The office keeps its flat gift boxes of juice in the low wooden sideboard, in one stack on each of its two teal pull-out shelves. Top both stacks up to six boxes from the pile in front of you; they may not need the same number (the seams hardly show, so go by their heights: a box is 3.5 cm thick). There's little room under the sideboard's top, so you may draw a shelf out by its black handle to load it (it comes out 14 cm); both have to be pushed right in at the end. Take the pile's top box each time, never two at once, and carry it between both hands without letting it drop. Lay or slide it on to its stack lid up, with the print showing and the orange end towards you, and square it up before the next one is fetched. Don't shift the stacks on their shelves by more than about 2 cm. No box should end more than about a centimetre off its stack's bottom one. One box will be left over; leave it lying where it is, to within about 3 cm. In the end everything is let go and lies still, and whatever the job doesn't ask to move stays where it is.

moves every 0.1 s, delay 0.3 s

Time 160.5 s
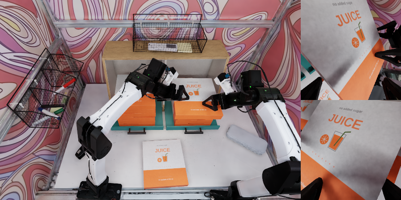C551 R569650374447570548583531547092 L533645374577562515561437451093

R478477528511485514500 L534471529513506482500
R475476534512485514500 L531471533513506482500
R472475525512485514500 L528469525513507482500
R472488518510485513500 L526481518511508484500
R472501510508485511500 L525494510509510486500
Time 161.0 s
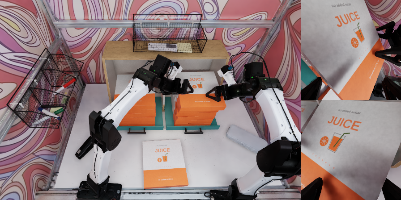C551 R575650388447569550583530547092 L539646387578559521560438450093

R473506508506485510500 L525499507509511487500
R474515504503486510500 L523508504507511490500
R476518500502487509500 L522510501506511491500
R476513495501489510500 L521507498504510491500
R475507494500490511500 L520503497502508491500
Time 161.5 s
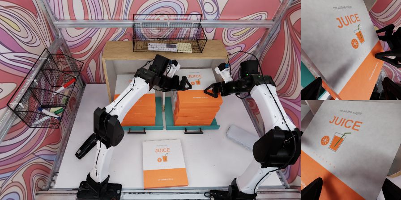C551 R575656395447568550582528549092 L539652394578558523560438450093

R480504494496493510500 L514507499498504495500
R485509491492497509500 L508516501494500499500
R500509495491502508500 L495515505492496500500
R512508498490506507500 L484514508490492501500
R516508499491507506500 L481513508490492501500
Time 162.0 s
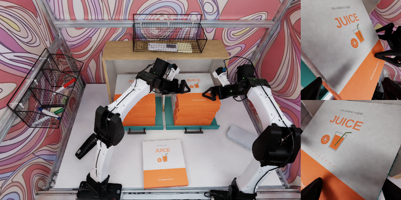C551 R575661395446569549582529549092 L539656394578559521560437451093

R512485500494505505500 L486488507493493499500
R508461501498504504500 L492459508498494497500
R503463501500502504500 L499457506500496496500
R500478497499501504500 L500475504500497497500
R500502492494501505500 L498507501494497501500
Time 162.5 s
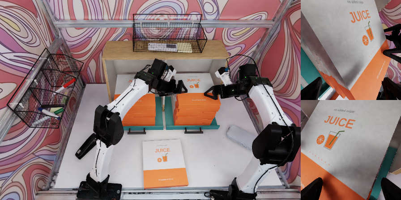C551 R578658396447570549584533543092 L535655395577561521563435459093

R500507493494500505500 L498518501493498502500
R500505495495500504500 L499515503494498501500
R500504496496500504500 L500513504496498501500
R500503498497500504500 L500510504497498500500
R499502499498500503500 L500506503
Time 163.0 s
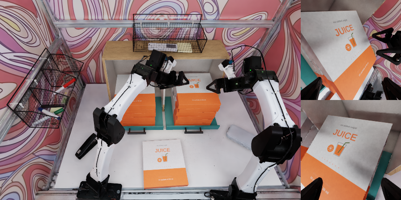C551 R578651396447569550584533543092 L535646395578558523562434458093

R498502500 L500502503
R498501500 L501496504
L500495504
L500496503
L500497502
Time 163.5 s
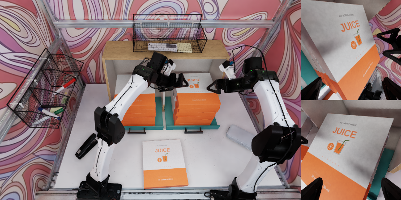C551 R578652395446568548583537542092 L536649396577560522563433462093

L500498500
hold
hold
R501499497503498497460 L499498496504501502460
R501498494505497495460 L498497493508502504460
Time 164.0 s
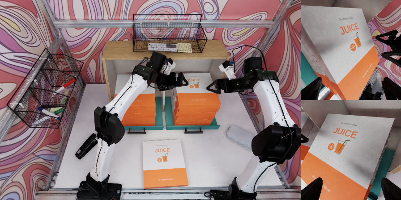C551 R578652395445568548583537542092 L535649397578559523563433461093

R502496491508496492460 L497496490512504505460
R503489489511495490481 L497488486515505505480
R503482478516492487490 L491482476521507507489
R504480468519489484500 L488480466525510509500
R503485460520488482500 L484485459526512511500
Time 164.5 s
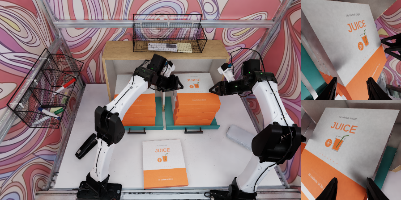C551 R578656394446570546583536543035 L534655397574563524567437459035

R503487459520487481500 L483488460527512512500
R502492462520487481500 L482495464526512512500
R502495466520487481500 L481500465526512513500
R501502470519487481500 L480503468526512513500
R500507474520487481500 L479504470526512513500
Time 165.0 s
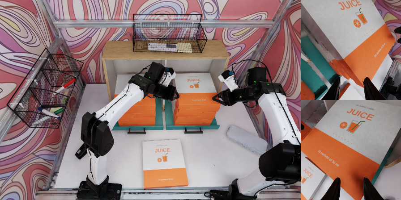C551 R578653378449569551579515559035 L528656382568568529568459439034

R499513480520488481500 L478505474526512512500
R498517483520488481500 L477507478527512512500
R496519488520487481500 L474510483526512513500
R496520492521487481500 L472512487526512513500
R496522496521488481500 L471514492526512513500
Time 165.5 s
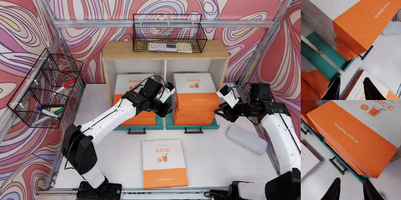C551 R577661365453569555570491571035 L519665369559572537563487423034

R495522498521488481500 L470516494526512513500
R498510503518492485500 L480506499521510509500
R498510506519492486500 L481506501521510508500
R497512507520491485500 L478508504522510508500
R496510504516493488500 L480506502518507507500
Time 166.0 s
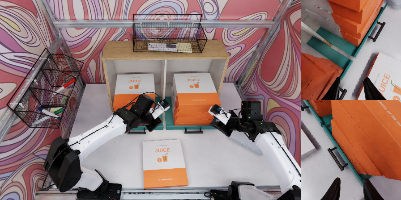C551 R573674359456569558554470578035 L507676362552573545551516415034

R495513504516493487500 L480509500518508508500
R495513506518492487500 L481509501520510509500
R496512505516494488500 L482509500517508507500
R497511505515494489500 L478510497515508507500
R497506508516495490500 L476508496515509506500
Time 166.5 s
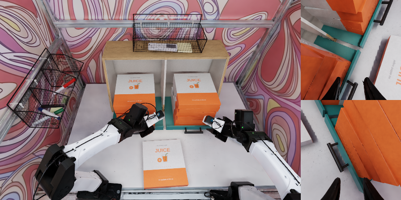C551 R571684358457566562542454578035 L499684361549570552540535415034

R496509506515495490500 L471511493515509507500
R494512508515494490500 L470513493516510507500
R493511511516494489500 L471513495517511508500
R494510513516494489500 L474511497516510507500
R492512516516493488500 L479512503517510508500
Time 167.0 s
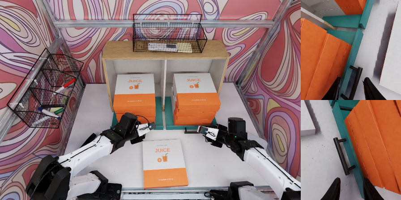C551 R568694356458565564530444577035 L487694359545568558529550418034

R492512518515493488500 L485511508517509509500
R492508518514494490500 L490509509515508508500
R493505518514494490500 L499508511514508507500
R494500519514495491500 L504506512513507507500
R494500518512495492500 L507506511511506506500
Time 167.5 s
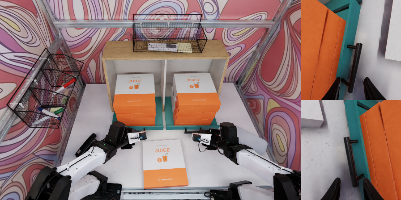C551 R564705358458565564515436575035 L476703358541565564516564425034

R496500515511496493500 L506502510510505505500
R497497512509497494500 L505498509509503504500
R498496511508498495500 L506498506507504503500
R498497510507498496500 L506500504505504503500
R498499510506498496500 L506503503504504503500
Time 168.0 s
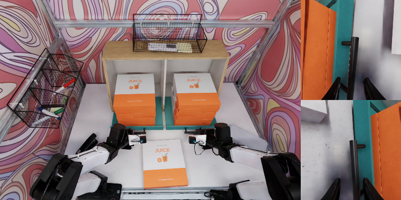C551 R562709362458563565505430571035 L476708362539562568507571430034

R498499511506498496500 L506505502503504503500
R497497511506498497500 L506504502503504503500
R497493511506499497500 L505501501503503502500
R498491510506499498500 L504498500503502501500
R498490509506499498500 L504497499502502501500
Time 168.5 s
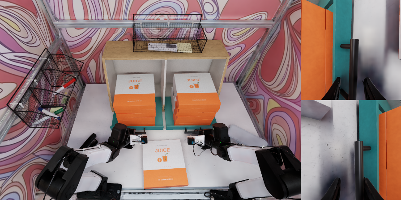C551 R561712363458564565501429571035 L477710364539562568503573432034

R499490509506500498500 L503498499
R499490509505500498500 L503498498
R499490509505500499500 L502498498
R500490508505500499500 L501498499
R500493506504500499500
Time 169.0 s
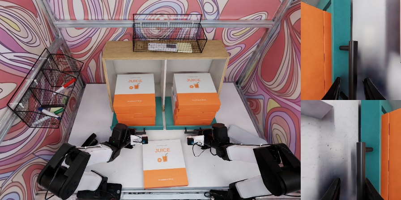C551 R561712363458564565500429570035 L477710364539561568501574433034

R500496503
R500497502
R500497501
R500498500
hold
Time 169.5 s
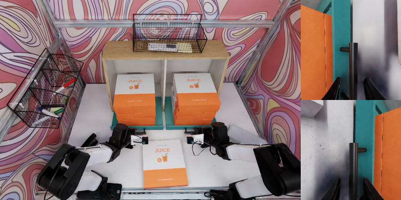C551 R560710365459562567499426567035 L478709364540561569500575433034

hold
hold
hold
R500500500500500500465 L501499501501500499466
R500501499499500500465 L501499501501500499466
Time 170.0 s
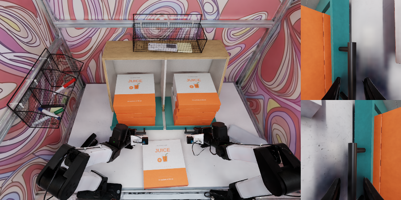C551 R560710365459561568499426567035 L478710363540562568500574433034

R500500505499500500486 L501499506501500499486
R500499511501500500488 L501499511501500500489
R500498525503500500488 L501499524503500500489
R500498538505500500488 L503499536504501499489
R500497548508500500490 L503498546507501499490
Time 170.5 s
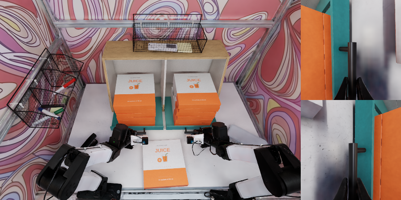C551 R560710365459562567500426568012 L478710364539562568500574433012

R500497551510500500490 L503498549509501499490
R500497541509500500490 L503498538508502499490
R500497541510500500490 L503498538508502499490
R500497540510499500490 L503498536508502499490
R500497537509499500490 L503498534508502499490
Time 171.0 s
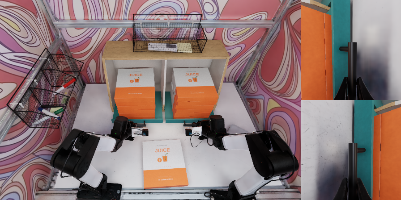C551 R560710380459559570500423564012 L477710379539558572501578437012

R500497534509499500490 L503498532508502499490
R500497529508500500490 L503498526507502499490
R500497526508499500490 L503498524506502499490
R500497522507499500490 L503498519505502499490
R500497520507499500490 L503498517505502499490
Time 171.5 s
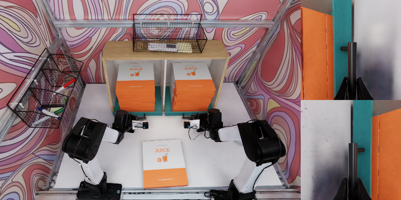C551 R560710391459554573500419559013 L477710390539553575500582442012

R500498518506499500490 L503499515505502499490
R500497519506500500490 L503498516505502499490
R500497518506500500490 L503498515505502499490
R500498517506500500490 L503499515504502499490
R500498517505499500490 L503499515504502499490
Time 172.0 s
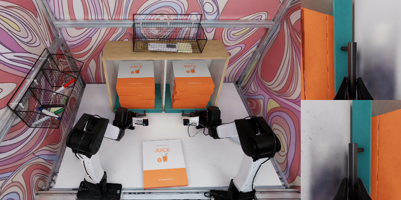C551 R560710396459552575500418557013 L477710395539551577500583444013

R500498517505499500490 L503498514503502499490
R500498514505499500490 L503499511503502499490
R500498511504499500490 L503499510503502499490
R500498510504500500490 L503498510503502499490
R500498510504500500490 L503498510503501499490
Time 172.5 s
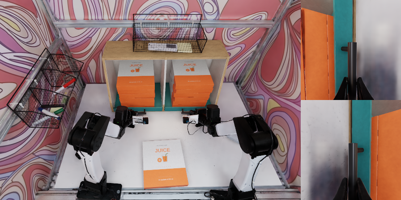C551 R560710399459551575500417556013 L477710397539551577500584445013

R500498510504500500490 L503499510503501499490
R500498510504499500490 L503499510503502499490
R500498510504499500490 L503498510503502499490
R500498510504500500490 L503499510503501499490
R500498510504500500490 L503499510503501499490
R500498510504500500490 L503499510503501499490
R500498510504500500490 L503499510503502499490
R500498510504499500490 L503498510503502499490
R500498510504499500490 L503498510503502499490
R501497504504500500538 L502498504503501499538
R501497498504500500538 L502498498503501499538
R506493489504500500529 L497493490503501499528
R510493478 L491490481
R517482467 L484477470
R520470463 L482465466
R521465463 L481462466
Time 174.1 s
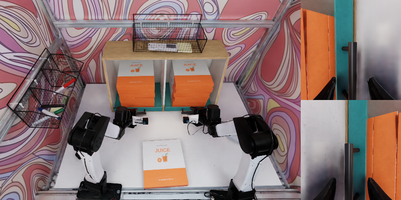C551 R560708396459549577499415553049 L477709395539550577500584446049

R518469464496499500500 L483467468
R510490473493498500500 L489488476494502501500
R505510480491498500500 L493507483491502502500
R502524486489498500500 L496521489490502502500
R501525488490499500500 L497519492492501501500
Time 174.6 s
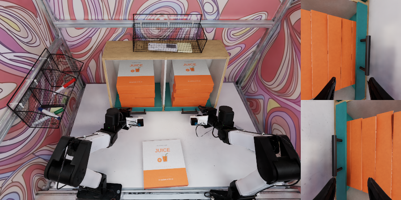C551 R567688387459541582500411545049 L471688385540541582502589455049

R502521491492499501500 L498513496495501500500
R502518492493500501500 L498511497496500500500
R502516494495500501500 L498510497497500500500
R501512496496500500500 L499507497
R500506498 L499504498
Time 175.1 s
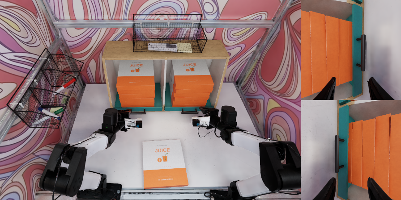C551 R568691384458546579499413550049 L470692382540547579500586449049

hold
hold
R500498501
R500498501
R500498501
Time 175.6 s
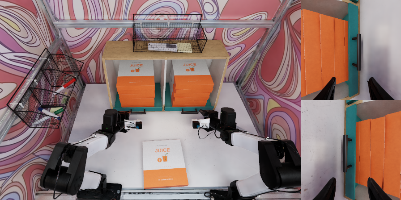C551 R568694383458549577499416554049 L470694382540548578500585447049

R500498501
R500498501
R500498501
R500498501
R500498501 L500498501
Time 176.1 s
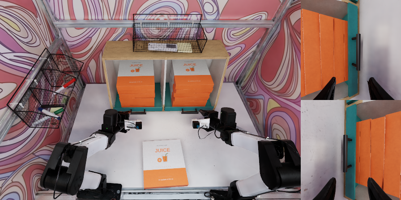C551 R568694383458549577499416554049 L470694381540548578500585447049

R500498501
R500498501
hold
hold
hold
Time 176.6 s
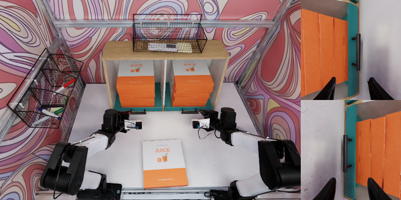C551 R568694383458549577499416554049 L470694381540548578500585447049

R500498501
R500498501
done
